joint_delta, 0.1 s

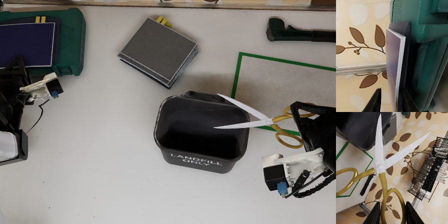R joints 13 48 63 -45 -9 -109, 259 -214 316, 79 36 -50, 34 41 84, 35. L joints 14 123 43 69 10 93, 491 395 79, 98 6 -16, -16 0 -99, 29. Camera 14 -22 908, 39 4 -92, 2 -100 -4

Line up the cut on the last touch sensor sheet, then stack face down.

R500500500500500500465 L500500499502500499499
